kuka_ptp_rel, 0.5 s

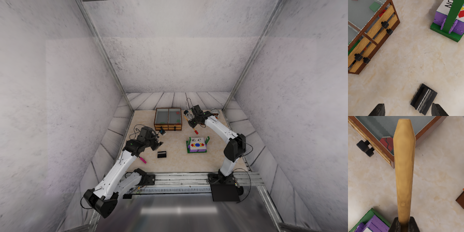R joints 28 104 97 -54 -2 -18, 398 -91 199, 41 25 -88, 69 -71 12, 10. L joints -26 54 58 -54 12 26, 218 162 236, 49 -46 -75, -79 -59 -15, 50. Camera -117 59 902, 65 -1 -76, -1 -100 0

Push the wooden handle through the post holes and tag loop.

R: PTP_REL {A1 5.88, A2 -1.34, A3 -0.92, A4 3.48, A5 1.12, A6 36.41}
R: GRIP(0.0)
L: GRIP(50.4)
